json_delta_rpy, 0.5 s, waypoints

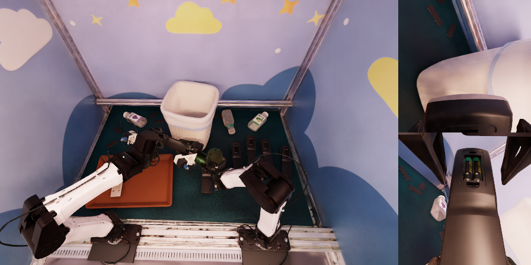R 327 52 207, 54 84 5, 43 -33 84, 48. L 345 158 245, 88 -2 -47, 43 -34 83, 73. Camera -123 -55 895, 61 3 -79, 4 -100 -1

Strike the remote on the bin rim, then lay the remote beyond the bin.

{"right": {"position": {"x": -0.5, "y": -5.4, "z": 6.6}, "rotation": {"roll": 0.1, "pitch": -2.0, "yaw": -0.4}, "grip": 0.04}, "left": {"position": {"x": -60.7, "y": 13.1, "z": 23.1}, "rotation": {"roll": 0.6, "pitch": 0.7, "yaw": 0.1}, "grip": 0.81}}
